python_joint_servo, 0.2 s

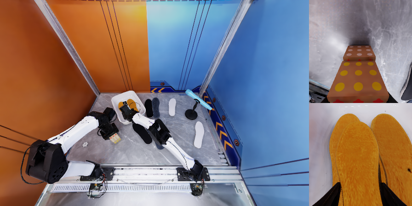R joints 51 158 135 -23 17 16, 469 188 30, 66 33 -67, 46 -89 1, 59. L joints -14 84 58 -65 2 -54, 224 242 92, -2 -2 -100, 65 -76 0, 55. Camera -61 -64 788, 65 0 -76, 0 -100 -1
right.servo_j([0.884, 2.750, 2.363, -0.398, 0.290, 0.283])
right.gripper.move(0.059)
left.servo_j([-0.248, 1.461, 1.007, -1.136, 0.027, -0.950])
left.gripper.move(0.055)

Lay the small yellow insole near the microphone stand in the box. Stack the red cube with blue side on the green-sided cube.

right.servo_j([0.895, 2.766, 2.411, -0.313, 0.290, 0.276])
right.gripper.move(0.049)
left.servo_j([-0.241, 1.463, 0.986, -1.099, 0.004, -0.934])
left.gripper.move(0.044)
